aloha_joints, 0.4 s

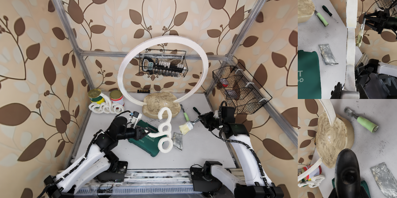R joints 2 55 57 -48 -17 60, 272 -245 244, 64 32 -70, -51 -50 -70, 25. L joints -36 32 34 -24 31 -39, 147 92 259, 35 -88 -32, -49 -46 74, 17. Camera -176 90 909, 66 1 -75, 7 -100 4
[-0.627, 0.567, 0.601, -0.417, 0.540, -0.682, 0.18, 0.038, 0.958, 0.995, -0.844, -0.289, 1.044, 0.27]

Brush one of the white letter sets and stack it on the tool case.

[-0.627, 0.567, 0.601, -0.417, 0.540, -0.682, 0.00, 0.996, 0.585, 0.797, -1.045, 0.666, 1.785, 0.23]
